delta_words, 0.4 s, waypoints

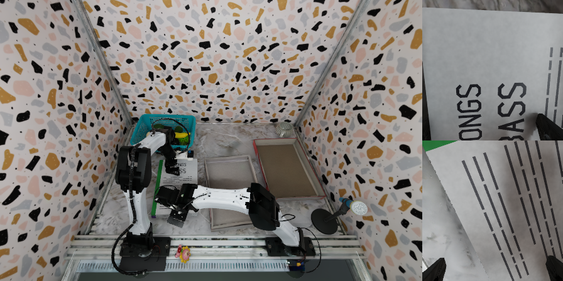R -118 800 277, -20 96 22, 30 -15 94, 103. L -156 815 507, 31 95 -6, 6 -9 -99, 103. Camera 862, 2 76 65, 100 -2 0

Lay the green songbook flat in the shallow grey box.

R right 1 down 16 near 1 tipaway 0 open 1 L right 2 down 3 near 37 tipnear 7 open 1
